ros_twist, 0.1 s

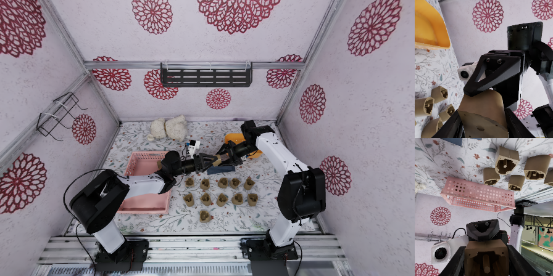R 320 -100 199, -8 81 -58, -97 -20 -16, 44. L 312 -73 205, 25 -97 -1, -26 -8 96, 45. Camera -52 -41 799, 64 -1 -77, -1 -100 0

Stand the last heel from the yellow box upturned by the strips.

right_twist: {linear: {x: 0.001, y: -0.004, z: -0.003}, angular: {x: -0.02, y: 0.01, z: -0.02}}
right_gripper: {position: 0.030}
left_twist: {linear: {x: -0.007, y: 0.011, z: 0.002}, angular: {x: -0.01, y: -0.03, z: -0.04}}
left_gripper: {position: 0.035}
